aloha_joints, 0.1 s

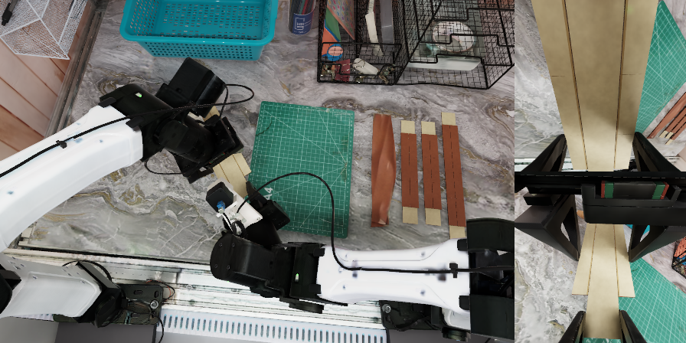R joints 81 97 44 12 52 12, 191 49 113, 85 32 -42, 48 -81 35, 29. L joints -35 89 64 -47 9 -65, 260 88 117, 15 -30 -94, 46 -82 34, 63. Camera -1 -3 721, 36 4 -93, 2 -100 -4
[-0.611, 1.548, 1.120, -0.827, 0.158, -1.142, 0.72, 1.413, 1.701, 0.769, 0.215, 0.913, 0.202, 0.34]

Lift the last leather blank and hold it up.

[-0.611, 1.548, 1.120, -0.827, 0.158, -1.142, 0.33, 1.413, 1.701, 0.773, 0.207, 0.913, 0.204, 0.00]
